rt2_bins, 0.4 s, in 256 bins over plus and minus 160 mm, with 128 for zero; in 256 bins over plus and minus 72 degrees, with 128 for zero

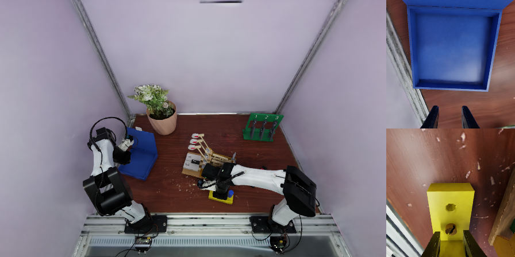R 134 -59 50, 0 0 -100, 97 -24 0, 25. L 276 437 142, 19 -6 -98, -29 -96 0, 24. Camera -123 67 884, 64 1 -77, 0 -100 -1

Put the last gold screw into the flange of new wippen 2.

0 128 128 127 128 128 128 179 128 128 128 128 128 128 183
